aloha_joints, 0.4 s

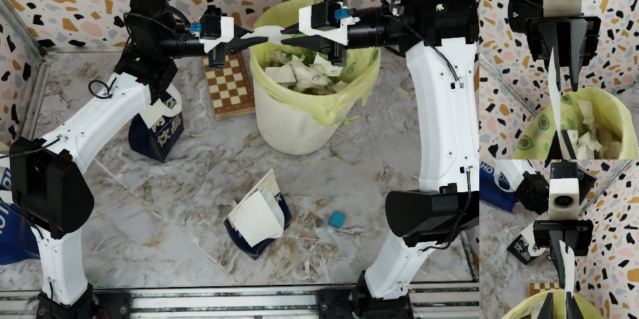R joints 4 110 132 -73 -65 -82, 395 -124 415, 21 92 -33, 84 0 54, 13. L joints -27 122 109 21 66 25, 423 -81 382, -5 -100 7, -84 1 -54, 1. Camera -21 -40 843, 42 0 -91, -2 -100 -1
[-0.478, 2.134, 1.910, 0.373, 1.150, 0.435, 0.01, 0.069, 1.921, 2.312, -1.267, -1.130, -1.429, 0.14]

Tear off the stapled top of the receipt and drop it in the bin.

[-0.478, 2.136, 1.913, 0.371, 1.152, 0.434, 0.00, 0.072, 1.901, 2.276, -1.218, -1.117, -1.392, 0.00]
